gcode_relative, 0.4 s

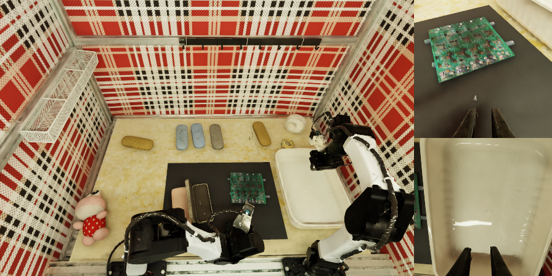R 314 -361 174, 16 2 -99, 9 -100 0, 20. L 162 -83 48, 75 -40 -53, -47 -89 1, 19. Camera -128 80 895, 64 -3 -77, -2 -100 1

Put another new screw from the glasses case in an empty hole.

T1 G91 G1 X0.0 Y0.0 Z0.0 A0.0 B0.0 C0.0 S19.9
T2 G91 G1 X3.8 Y-1.5 Z-9.7 A0.2 B0.0 C0.1 S19.9
